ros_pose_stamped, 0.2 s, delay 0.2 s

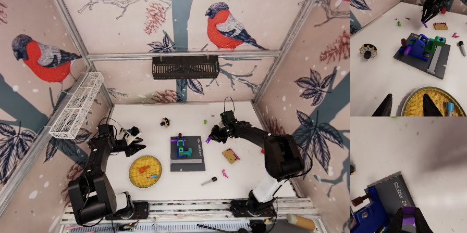R 375 -155 80, 31 42 -86, -40 -76 -51, 13. L 279 238 186, 37 -77 -51, -90 -44 1, 40. Camera -119 63 883, 64 0 -77, -2 -100 -1
right_pose: {position: {x: 0.3746, y: -0.1554, z: 0.0804}, orientation: {x: -0.932, y: 0.243, z: -0.100, w: 0.250}}
right_gripper: {position: 0.0129}
left_pose: {position: {x: 0.2787, y: 0.2381, z: 0.1860}, orientation: {x: 0.740, y: -0.457, z: 0.415, w: 0.265}}
left_gripper: {position: 0.0399}

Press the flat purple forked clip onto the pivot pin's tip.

right_pose: {position: {x: 0.3864, y: -0.1125, z: 0.1203}, orientation: {x: -0.919, y: 0.054, z: -0.211, w: 0.328}}
right_gripper: {position: 0.0000}
left_pose: {position: {x: 0.2787, y: 0.2381, z: 0.1859}, orientation: {x: 0.740, y: -0.457, z: 0.415, w: 0.265}}
left_gripper: {position: 0.0403}
